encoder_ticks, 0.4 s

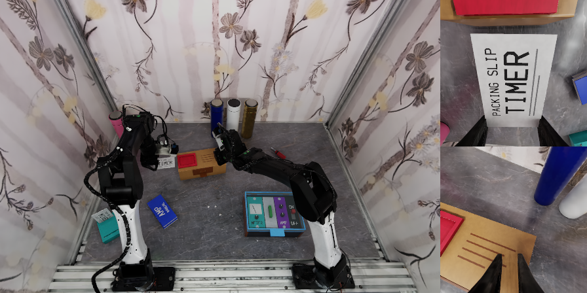R joints 38 122 92 -10 5 5, 470 49 115, 65 40 -65, 52 -86 -1, 19. L joints 4 124 111 -78 3 83, 419 328 98, -1 -2 -100, -99 -17 1, 55. Camera -116 62 882, 62 -2 -78, -1 -100 1
2481,3442,3099,1934,2107,2102,19,2094,3463,3312,1165,2079,2997,55

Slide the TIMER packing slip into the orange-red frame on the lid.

2481,3458,3062,1982,2112,2104,19,2083,3465,3302,1184,2079,2969,52
